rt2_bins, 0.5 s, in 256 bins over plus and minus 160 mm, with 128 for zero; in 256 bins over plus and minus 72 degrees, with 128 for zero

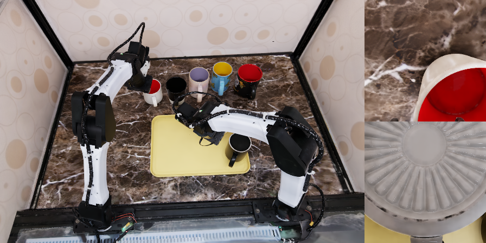R 286 -95 62, 36 -30 -89, -61 -79 2, 14. L 507 182 76, 30 -5 -95, -27 -96 -3, 45. Camera -111 33 837, 51 -1 -86, -5 -100 -2

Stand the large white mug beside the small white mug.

0 144 162 201 166 119 132 255 114 105 220 88 125 134 129
